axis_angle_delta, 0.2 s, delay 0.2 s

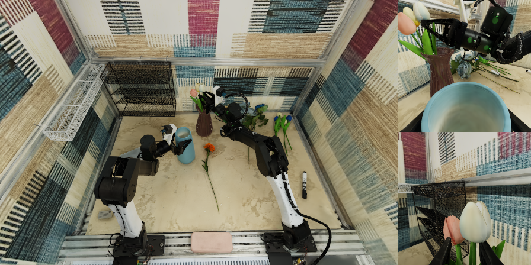R 604 35 283, 63 70 32, 75 -66 -3, 33. L 423 126 189, 57 -82 0, -82 -57 1, 77. Camera -115 65 884, 62 -1 -78, -2 -100 0

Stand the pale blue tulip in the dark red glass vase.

right position: -0.1 -0.1 0.2; rotation: 1.00 -0.01 0.01 0.5; gripper: 3.4
left position: 0.0 0.0 0.0; rotation: 0.40 -0.75 0.52 0.1; gripper: 3.5
